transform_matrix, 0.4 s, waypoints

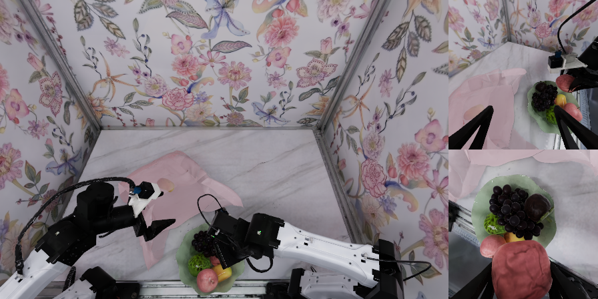R 92 -82 145, 14 25 -96, 47 -87 -16, 62. L 181 103 257, 43 -79 -42, -88 -48 1, 93. Camera -127 -62 884, 64 -1 -77, 0 -100 1
right matrix: 0.873 0.469 0.138 0.092 0.428 -0.870 0.246 -0.082 0.235 -0.156 -0.959 0.145; gripper: 0.062
left matrix: 0.209 -0.877 0.434 0.181 -0.370 -0.481 -0.795 0.103 0.905 0.006 -0.425 0.257; gripper: 0.093

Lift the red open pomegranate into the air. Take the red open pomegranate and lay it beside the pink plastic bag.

right matrix: 0.951 0.305 -0.040 0.139 0.259 -0.721 0.643 -0.042 0.167 -0.622 -0.765 0.178; gripper: 0.056
left gripper: 0.094
